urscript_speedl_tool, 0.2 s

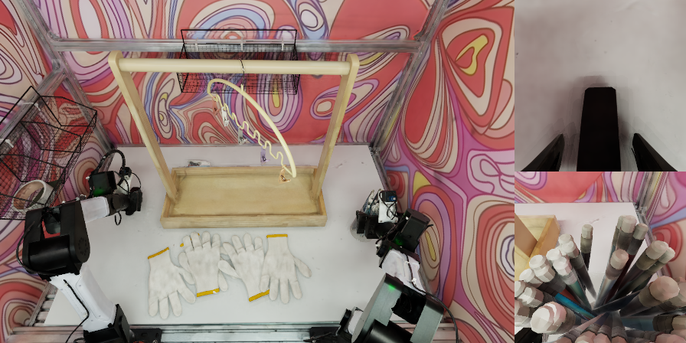R 359 767 465, -2 48 88, 100 1 2, 93. L -466 858 584, -7 78 62, 99 10 -2, 65. Camera 884, 0 77 64, 100 0 0

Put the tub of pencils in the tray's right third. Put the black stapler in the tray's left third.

speedl(in_tool([0.001, 0.002, 0.000, 0.00, 0.00, 0.00]), a=5) # right
rq_move(0) # right
speedl(in_tool([0.002, -0.001, -0.001, 0.00, 0.00, 0.00]), a=5) # left
rq_move(77) # left
